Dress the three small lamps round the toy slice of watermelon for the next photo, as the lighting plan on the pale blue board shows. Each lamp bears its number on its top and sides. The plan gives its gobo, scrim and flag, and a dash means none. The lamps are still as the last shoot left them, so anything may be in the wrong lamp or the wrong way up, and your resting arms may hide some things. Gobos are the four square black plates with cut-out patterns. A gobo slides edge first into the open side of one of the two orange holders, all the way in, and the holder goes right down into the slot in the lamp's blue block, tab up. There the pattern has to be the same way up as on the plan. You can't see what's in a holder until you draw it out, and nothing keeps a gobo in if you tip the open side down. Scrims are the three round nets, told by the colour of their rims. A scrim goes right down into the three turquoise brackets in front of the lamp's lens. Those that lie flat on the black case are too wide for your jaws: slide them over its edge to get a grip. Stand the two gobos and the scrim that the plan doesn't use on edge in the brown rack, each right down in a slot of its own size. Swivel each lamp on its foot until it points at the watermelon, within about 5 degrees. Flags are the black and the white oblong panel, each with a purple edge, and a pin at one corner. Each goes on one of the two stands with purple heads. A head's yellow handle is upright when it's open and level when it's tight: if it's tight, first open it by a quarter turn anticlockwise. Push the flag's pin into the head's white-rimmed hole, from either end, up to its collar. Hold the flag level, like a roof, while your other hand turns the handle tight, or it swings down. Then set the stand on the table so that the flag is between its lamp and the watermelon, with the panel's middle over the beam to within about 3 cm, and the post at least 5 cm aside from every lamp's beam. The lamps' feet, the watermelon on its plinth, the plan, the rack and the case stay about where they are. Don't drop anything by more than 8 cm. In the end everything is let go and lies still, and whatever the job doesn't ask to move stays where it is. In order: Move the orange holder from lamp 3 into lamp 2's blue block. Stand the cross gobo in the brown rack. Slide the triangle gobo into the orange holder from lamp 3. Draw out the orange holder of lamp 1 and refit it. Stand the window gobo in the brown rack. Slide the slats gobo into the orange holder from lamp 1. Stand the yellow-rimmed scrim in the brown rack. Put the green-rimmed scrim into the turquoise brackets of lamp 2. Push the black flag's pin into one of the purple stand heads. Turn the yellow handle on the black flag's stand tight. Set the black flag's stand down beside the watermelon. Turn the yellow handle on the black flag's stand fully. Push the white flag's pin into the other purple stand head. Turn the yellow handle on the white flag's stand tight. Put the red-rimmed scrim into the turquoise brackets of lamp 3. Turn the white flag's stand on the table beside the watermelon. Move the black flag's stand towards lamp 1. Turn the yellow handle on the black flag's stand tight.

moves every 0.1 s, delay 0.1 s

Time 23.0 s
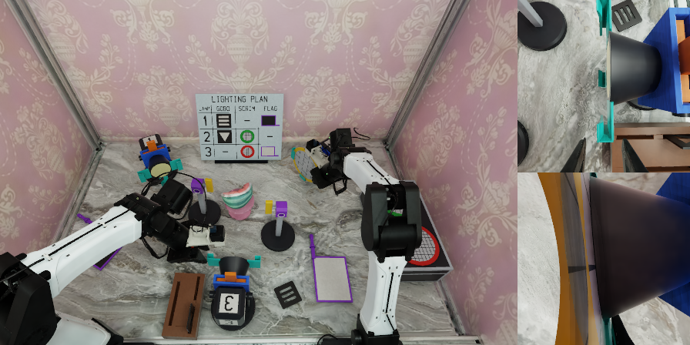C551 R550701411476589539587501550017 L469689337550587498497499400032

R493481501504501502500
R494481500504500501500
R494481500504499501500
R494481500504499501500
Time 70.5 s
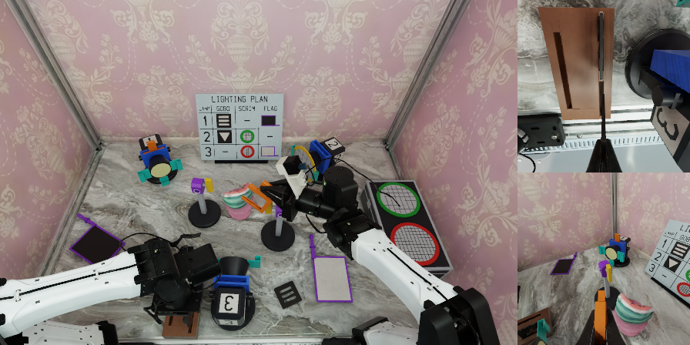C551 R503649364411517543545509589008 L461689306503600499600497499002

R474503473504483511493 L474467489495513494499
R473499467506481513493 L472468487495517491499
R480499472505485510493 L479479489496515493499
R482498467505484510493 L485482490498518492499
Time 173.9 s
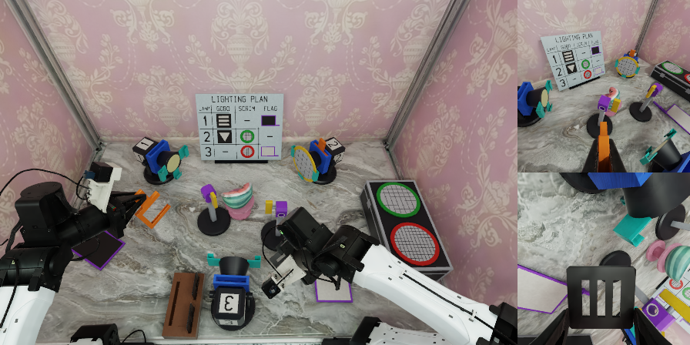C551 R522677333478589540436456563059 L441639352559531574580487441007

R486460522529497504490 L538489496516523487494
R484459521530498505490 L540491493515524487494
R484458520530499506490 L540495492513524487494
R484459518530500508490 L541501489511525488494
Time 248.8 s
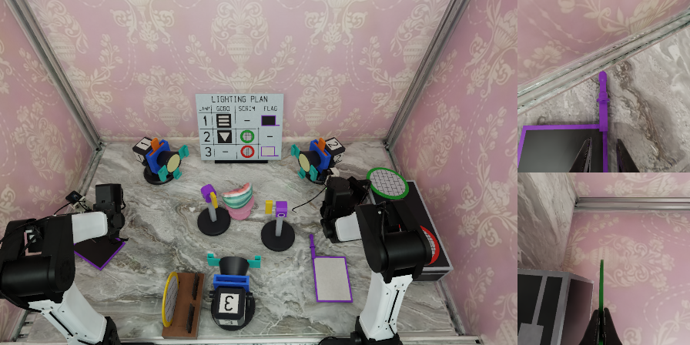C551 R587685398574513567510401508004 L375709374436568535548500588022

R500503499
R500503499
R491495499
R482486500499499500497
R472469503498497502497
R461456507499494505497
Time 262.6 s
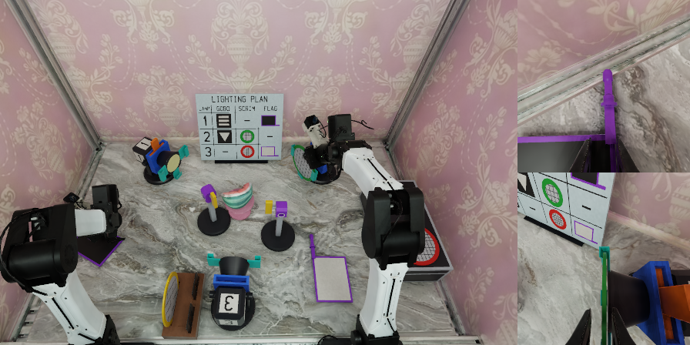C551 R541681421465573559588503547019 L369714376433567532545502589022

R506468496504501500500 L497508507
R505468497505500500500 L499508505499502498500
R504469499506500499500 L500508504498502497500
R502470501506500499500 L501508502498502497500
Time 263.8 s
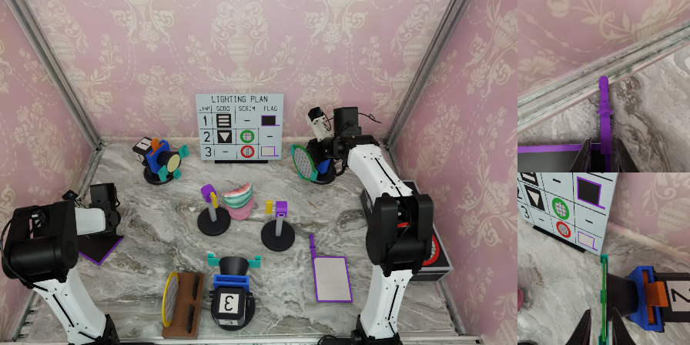C551 R542672420465570563588501547019 L367714379433565534546501589022

R502507501 L503507497498501498500
R502506501 L504507497498501498500
R501506500 L504507497498501498500
R500506500 L504507497498501498500
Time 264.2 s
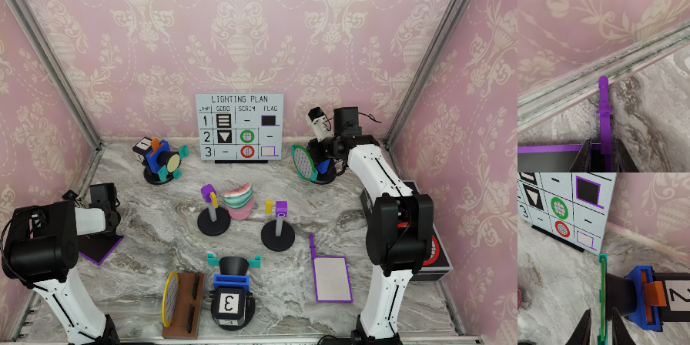C551 R542672420466570563588501547019 L367714379433565534546501589022

R500506500 L503507497498501498500
R500506500 L504507497498501498500
R500506500 L504507497498501498500
R500506500 L503501498
R500505500 L502494499499500499500
R500506500 L500488500499500498500
R500505500 L499483501499499497500
R500503500 L497483503497499493500
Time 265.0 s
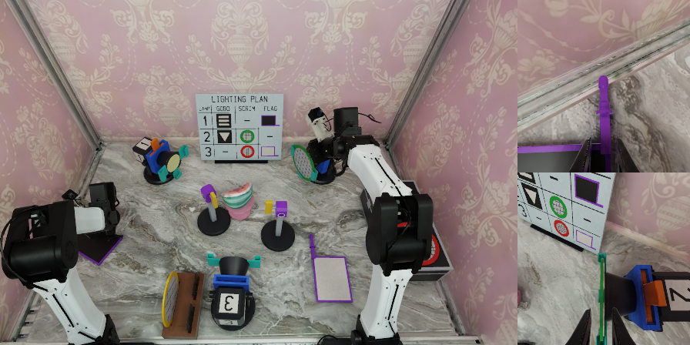C551 R542672420466570563588501547019 L367714379434567533546502589022

L496483504496498490500
L495483505497497490500
L494483505498496491500
L495487503497496491500
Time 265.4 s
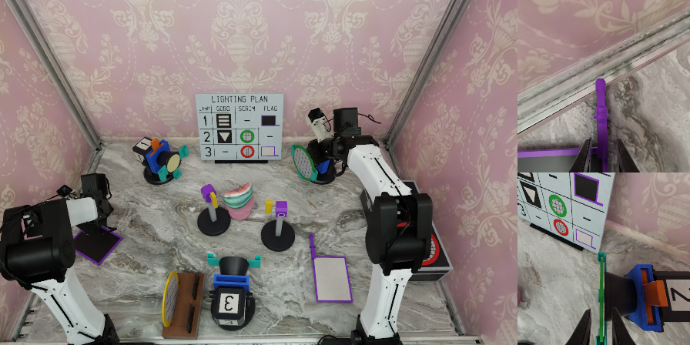C551 R542673420466570562588501547019 L366713380442576529547501588022

L496489501498496494500
L497490500499497497500
L498489500501497501500
L496487502502497503500
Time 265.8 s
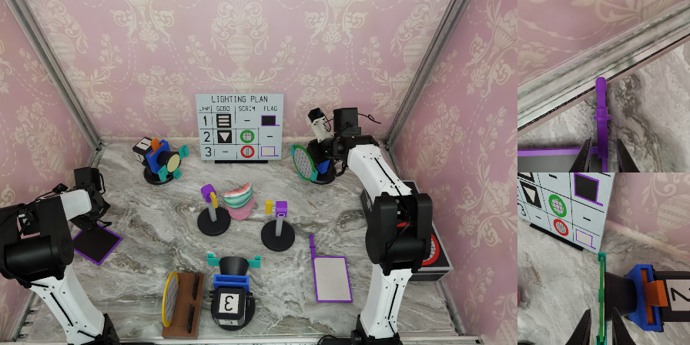C551 R542673420466570562588501547019 L366713380450583524546502589022

L494484505504497504500
L494483506505497504500
L494484506505497504500
L494486504504497504500
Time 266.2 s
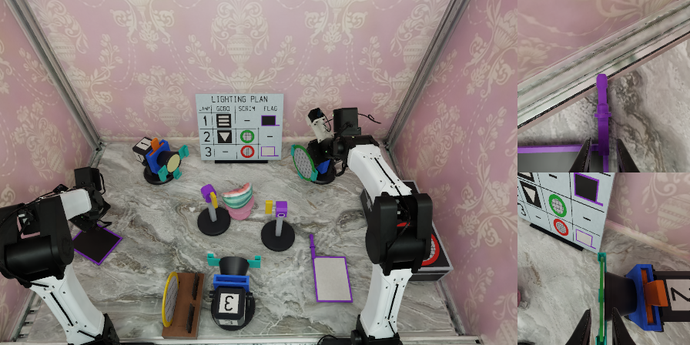C551 R542673420466570562588501547019 L367713380450583524545502589022

L495487503503498504500
L496488503503499504500
L497490502502499503500
L498492502
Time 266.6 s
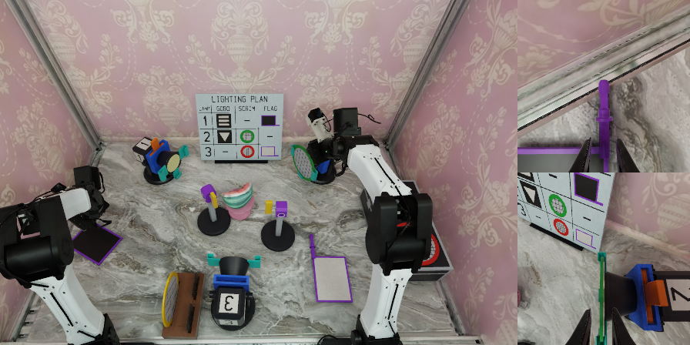C551 R542673420466570562588501547019 L365712380448582524543502590022

L499495502
L500498501
hold
hold
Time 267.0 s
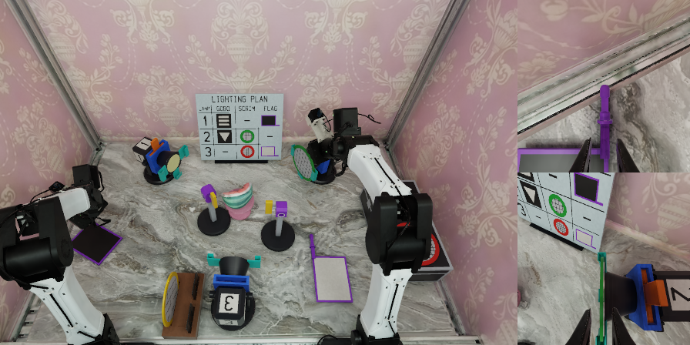C551 R542673420466570562588501547019 L365710380446581524543501590022

L499505502
L499509502
L498513502
L499515501
L500520500
L501524497496501499500
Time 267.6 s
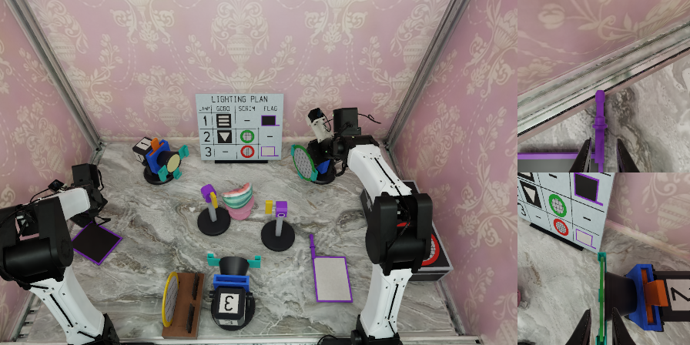C551 R542673420466570562588501547019 L364709382445579527543498590022

L501528496495501499500
L502530494495501499500
L502527493495501499500
L502525492494501499500
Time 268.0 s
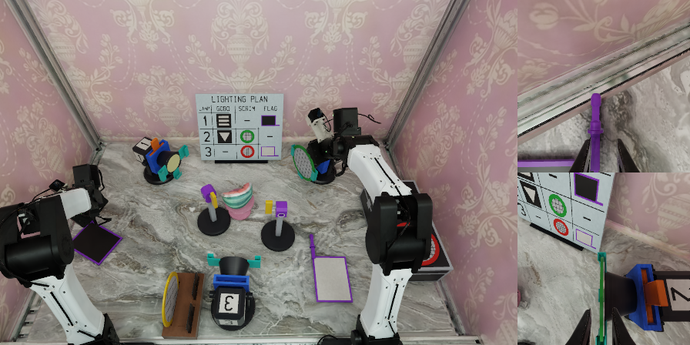C551 R542673420466570562588501547019 L364710383445579528543497590022

L502523492494501499500
L502523491494501498500
L502523491494501498500
L503523491494501498500
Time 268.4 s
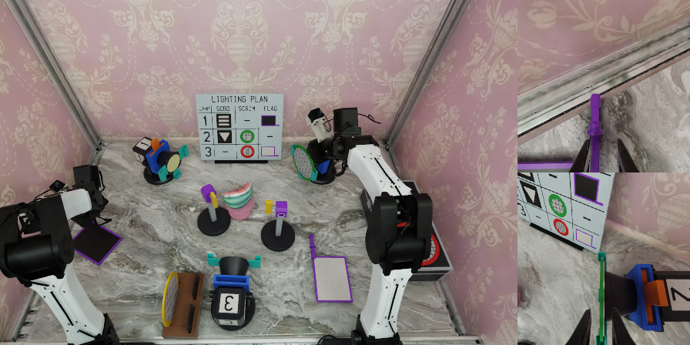C551 R542673420466570562588501547019 L364711384445578529543497590022

L503520491494501498500
L502513494496501499500
L501504498
hold
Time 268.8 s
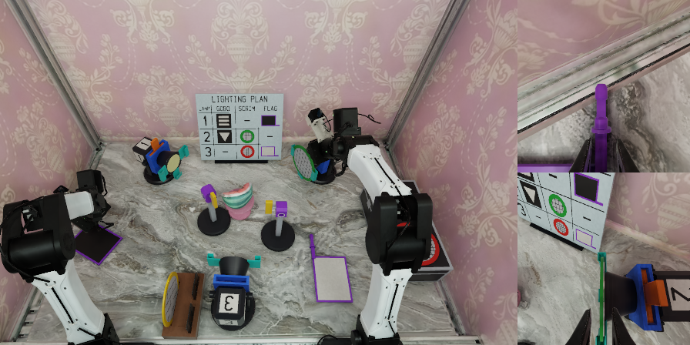C551 R542673420466570562588501547019 L364716382446580525543501590022

hold
L500501499499500500478
L501501499499500499478
L501501499499500499492
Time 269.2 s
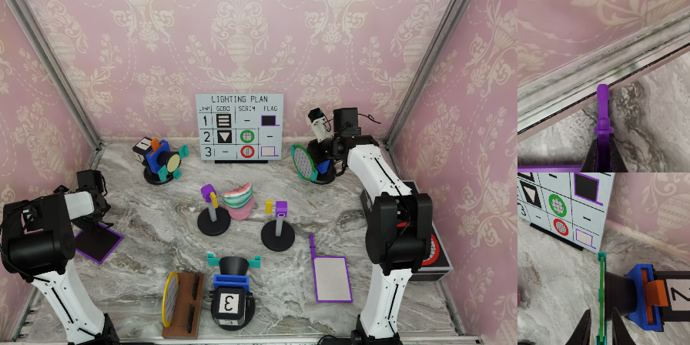C551 R542673420466570562588501547019 L364716382446580525543501590009

L501501499499500499492
L501501499499500499492
L501495499
L502489499
L506478500
L510467501
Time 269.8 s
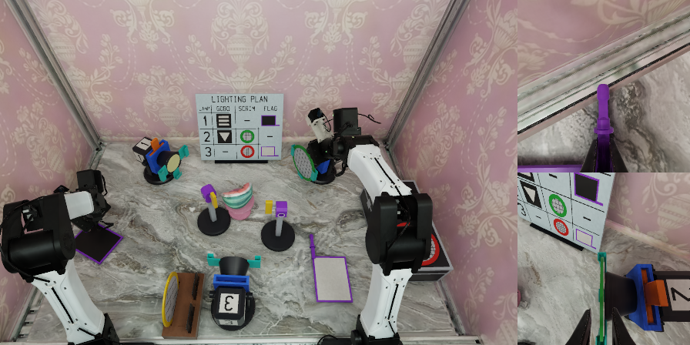C551 R542673420466570562588501547019 L364716381446581524543502590009

L511459502
L510453505505500501492
L507459507506500502492
L503469506506499502492
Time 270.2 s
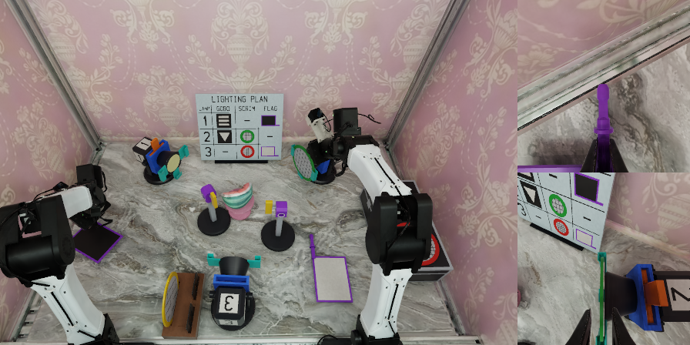C551 R542673420466570562588501547019 L367710380448582521544505590009

L501478506505499502492
L500480506505498502492
L499479508506498502492
L499479509506499502492
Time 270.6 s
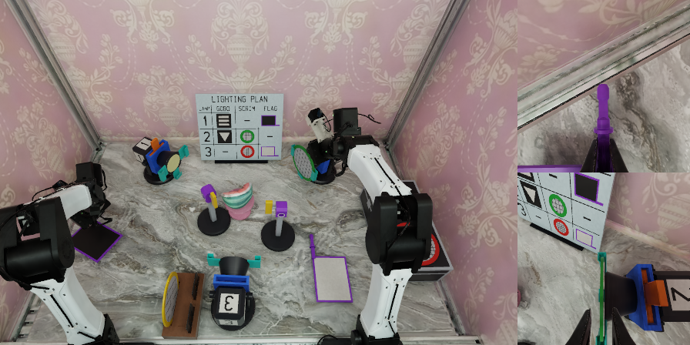C551 R542673420466570562588501547019 L368709379448583521544506589009

L499480508506499502492
L498484506505499502492
L498491503503499502492
L498498501
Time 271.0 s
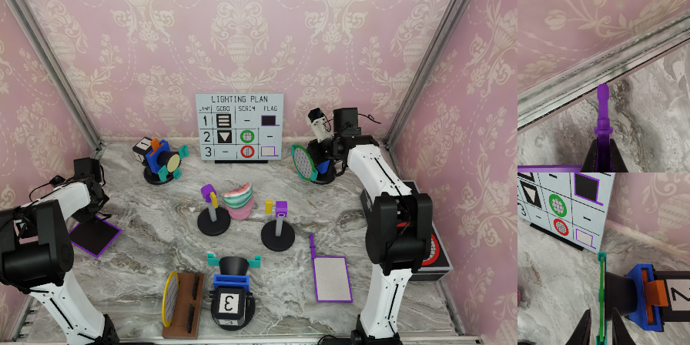C551 R542673420466570562588501547019 L367704381447581525544501590009

hold
hold
hold
hold
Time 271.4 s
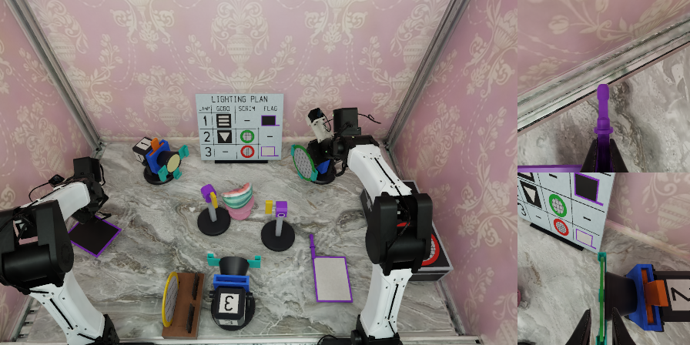C551 R542673420466570562588501547019 L367703381446580525543502590009

L500502500
L500502500
hold
L500502500
L501503499
L501503499
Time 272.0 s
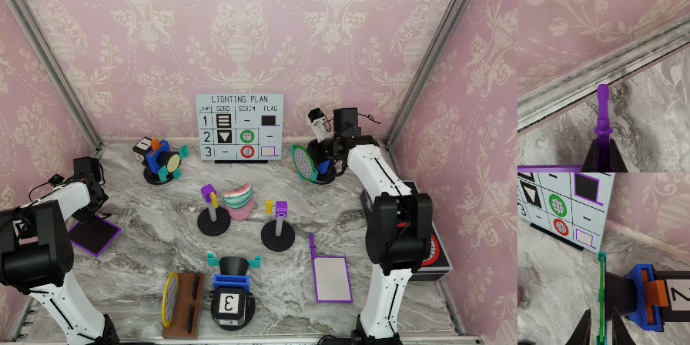C551 R542673420466570562588501547019 L367703382446580525543501590009

L501503498
L500503498
L500503498
R495493494500500499500 L506495499498503499492
R490485488500500498500 L511487500497506498492
R484477478501501495500 L518479501496510497492
R479467471503502493500 L522471504495514497492
R476458467506502492500 L523466507497516496492
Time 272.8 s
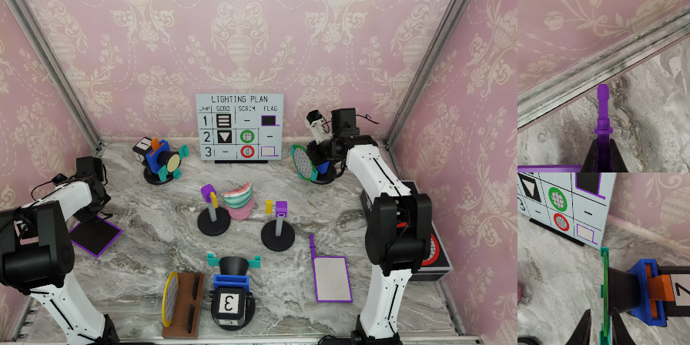C551 R541673417468573560588500547019 L370702381447581524547504588009

R477457466508504492500 L525469506496518496492
R481463466508506491500 L526475502495519495492
R482471465507507491500 L527478501494520495492
R480475465508508492500 L528478501495521495492
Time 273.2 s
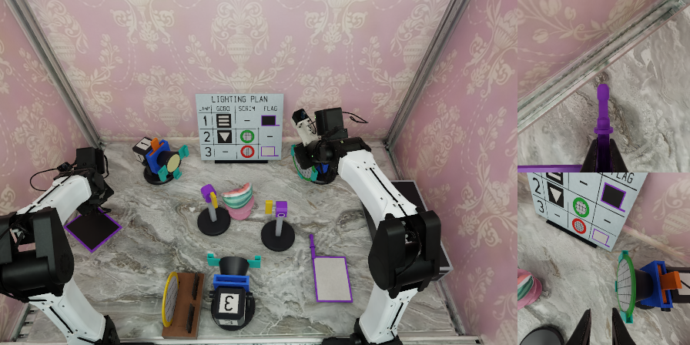C551 R531663407473571565587490548019 L376694383452583529559506580009

R480475466510509493500 L528477501495521495492
R481474467512510493500 L528476501496521495492
R479475471515510496505 L528477501496521495492
R477476475518511499505 L528478500497521495492
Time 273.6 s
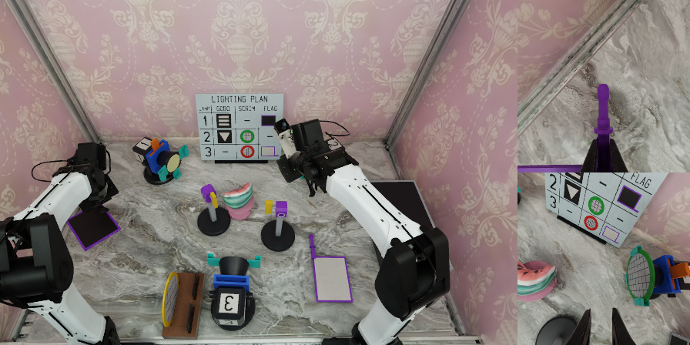C551 R521660395479570569587481546020 L383690383460585533573508568009

R475478478519511501500 L528479499497521495492
R472480483521511505500 L528480499497521495492
R470480486521511508500 L528479499498521495492
R470481487522511511500 L529480499498521495492
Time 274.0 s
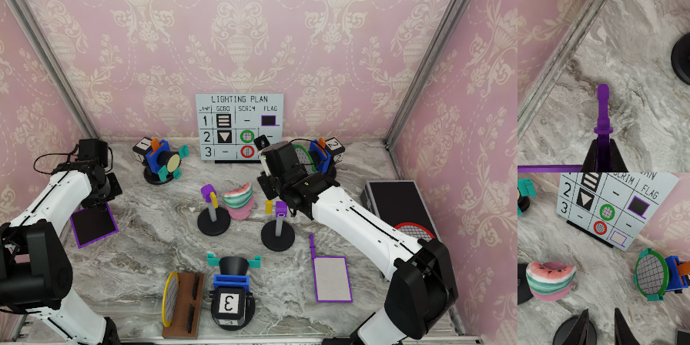C551 R510661385483562576587473541023 L389686383468588535584509554009

R469482489521511514505 L529480498498521495492
R469484489521510516505 L529481498499521495492
R469485490520509518500 L529481497499521495492
R469491489518508519500 L529481496500522495492
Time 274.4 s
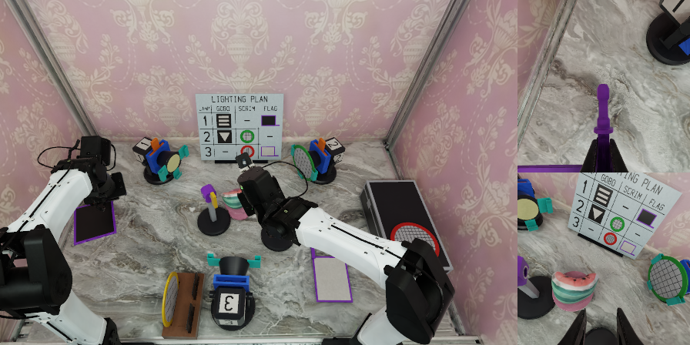C551 R498663379481551584590474535028 L396683382476590537592509539009

R468496489516508520500 L529481497500522495492
R467502488514507520500 L529481497500522496492
R468504487513506521500 L529482497501522496492
R470505485512506522500 L529483496501522495492
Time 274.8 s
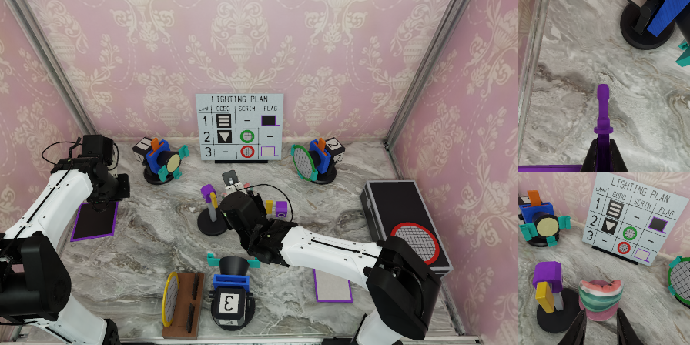C551 R487668373477539589593483532028 L403681380484591539597508521009

R472504484512505522500 L529483496501521495492
R473505487511505522500 L532484494501524495492
R475505489510504522500 L536484493502527495492
R485497495508505518500 L538483492503529494492
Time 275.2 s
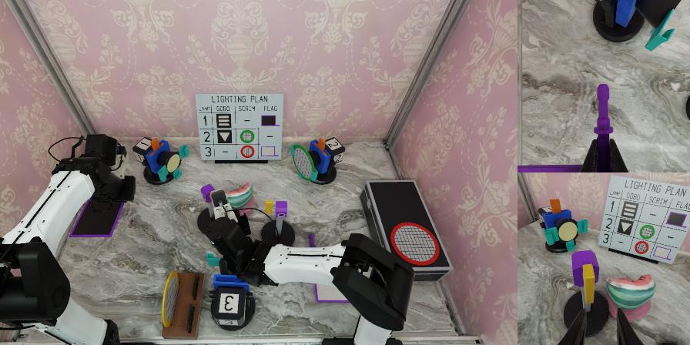C551 R476677367471530591594493532028 L410679379493591540600507503009

R494489498506505514500 L539484491503530494492
R500482500505505512500 L540489490502531494492
R502483500504504509500 L540493489502531494492
R503487499504504507500 L540495487502531494492
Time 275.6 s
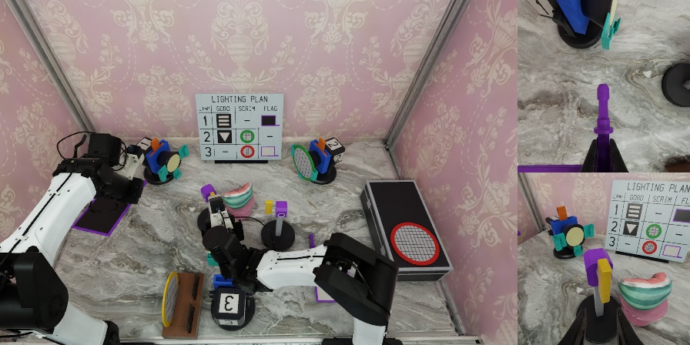C551 R473678366470525592595501531028 L419676378505590543597505477009

R503488499503504506500 L540496486503531494492
R503491499503503504500 L541496486504531494492
R502493499502502503500 L541496487505531493492
R501495499 L541497489506531493492
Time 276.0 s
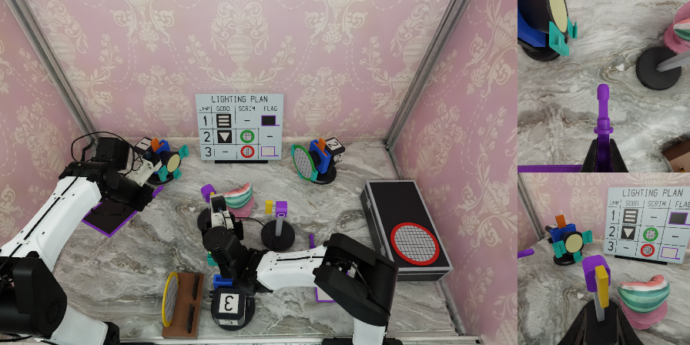C551 R474676367471521593596504528028 L429677374518590540588504452009

R501497499 L541497491507531492492
R500498499 L540498493508529492492
L536497494508526491492
R500498500 L532496495508522492492
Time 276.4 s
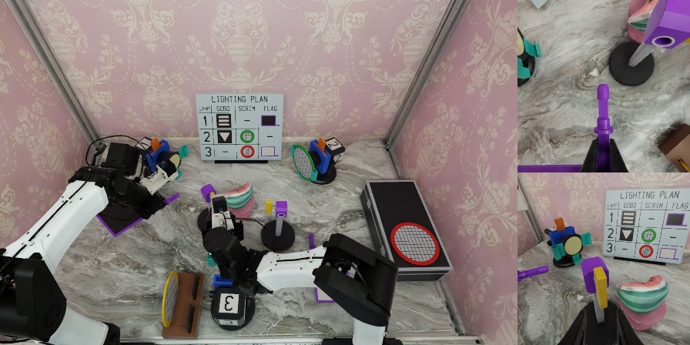C551 R474675366472520594596505527028 L438680371529589536573504431009

L526493497507517492492
L523493499506514492492
L521493500506511492492
L520495500505510492492
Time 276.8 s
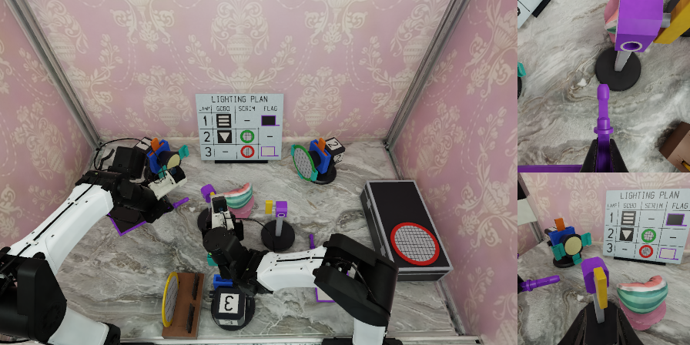C551 R474675366472520594596505527028 L443681370535587535563506423009

L520496499504510493492
L520495500504509493492
L520496500503509493492
L517496499502508493492
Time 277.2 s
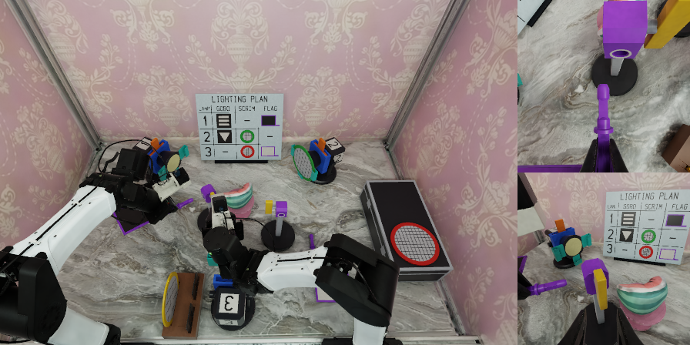C551 R474675366472520594596505527028 L446682370538586536559507420009

L514496499502507493492
L512496499501506493492
L512496499501505493492
L512495499501505493492
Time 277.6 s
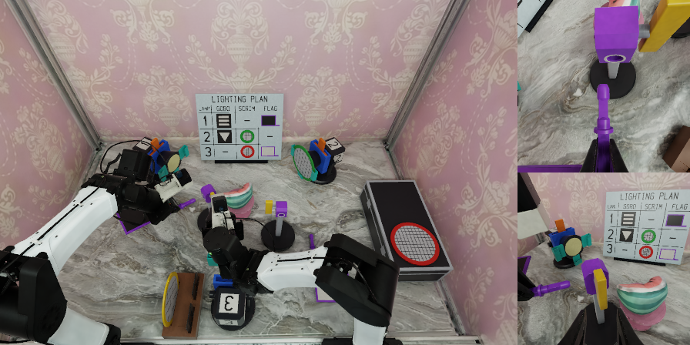C551 R474675366472520594596505527028 L447682370539585536557508419009

L511496499500505494492
L510496499500504494492
L508497499500503496492
L505498500500502497492
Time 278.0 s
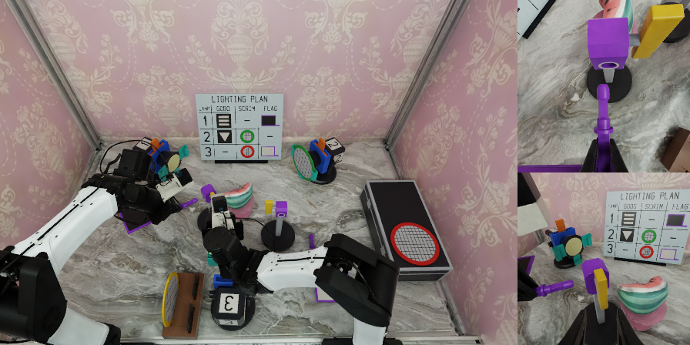C551 R474675366472520594596505528028 L449682370543583535555506417009

L503499500
hold
hold
hold
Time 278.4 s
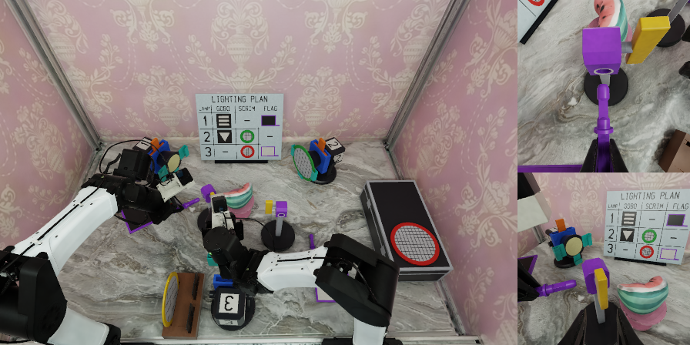C551 R474675366472520594596505528028 L450681370546582535554505416009

hold
R499502508500499498500
R498503514500499497500
R497503516501499496500
R496504518501499497500
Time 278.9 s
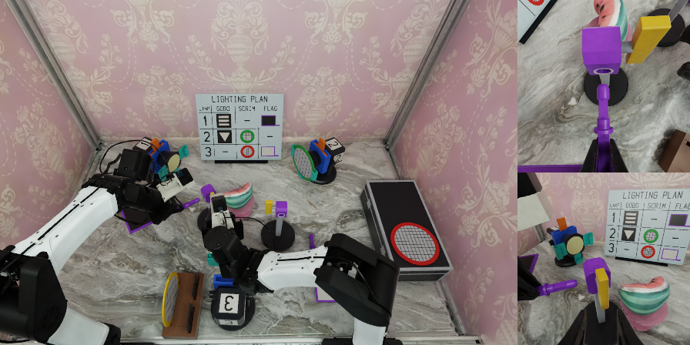C551 R474675367471521593596504529028 L450681370546582534554505416009

R492504517
R490505516
R490504515501499499500
R492502512
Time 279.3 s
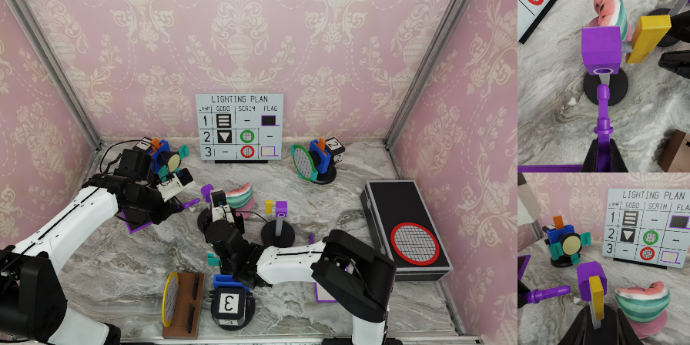C551 R474676371471522593595502530028 L450681370546582534554505416009

R492502512
R492502513
R492503514
R493502512
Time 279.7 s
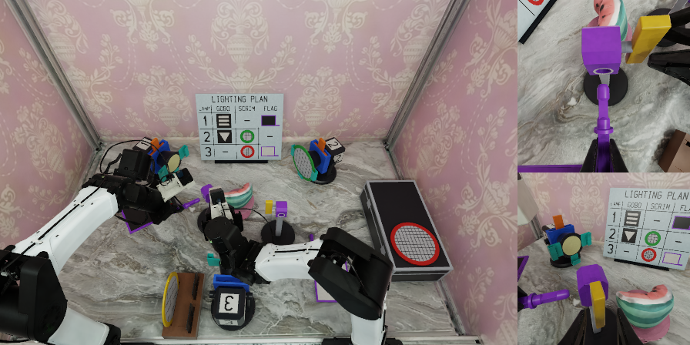C551 R473677373470522593595501530028 L450681370546582534554505416009

R494501509
R494500508501500501483
R494500507501500501483
R494500507501500501491
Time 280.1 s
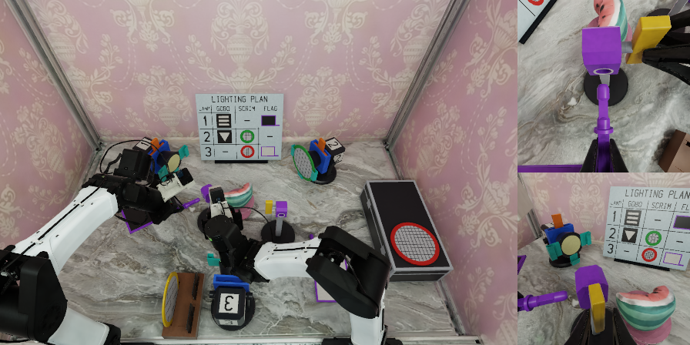C551 R472677373470522593595501531016 L450681370546582534554505416009

R496500508
R497500507
R498501506
R501502504
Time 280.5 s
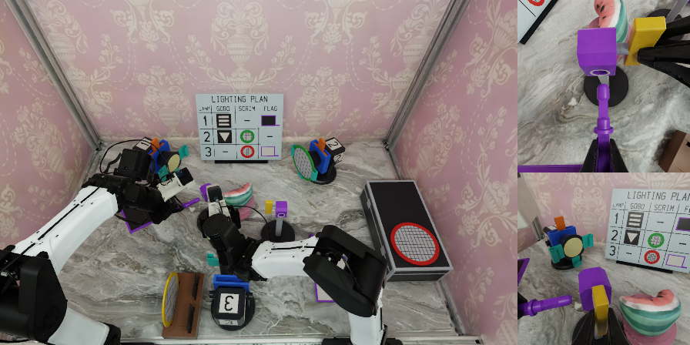C551 R471676374469521593595501531012 L450681370546582534554505416009

R502503503
R502503502
R502503501
R502504501
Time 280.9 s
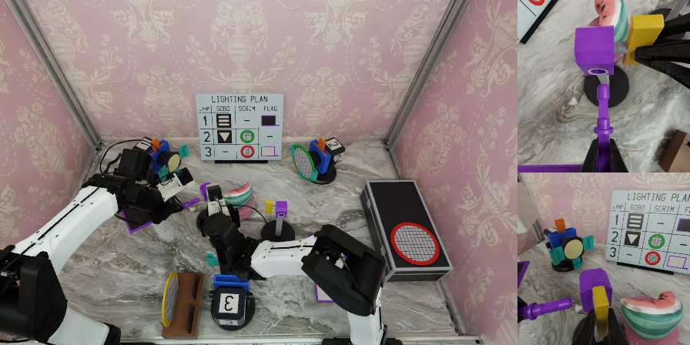C551 R470676375469520593595502531012 L450681370545582535554505416009

R502503501
R502503501
R502503500
R502503500
R502504500
R502503500
R502503500
R502503500
R502503500 L499499502499500501492
R501503500 L498498504497501501492
R501503500 L498497505496501502492
R501503500 L497498504495501502492
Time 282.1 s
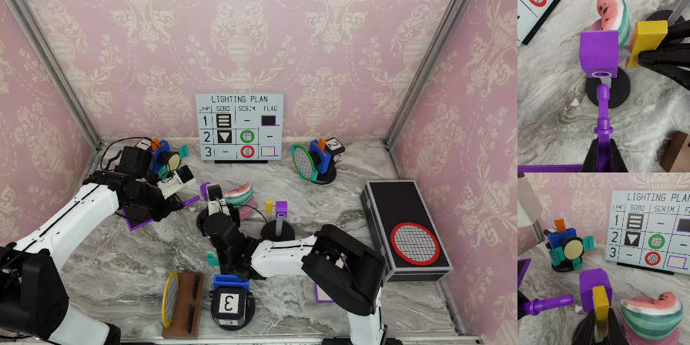C551 R471676375469520593595502531012 L450680372545582534554505416009

R501503500 L497501499496501502492
R501503500 L496502496496501502492
R501503500 L497504494497501501492
R501503500 L497503495
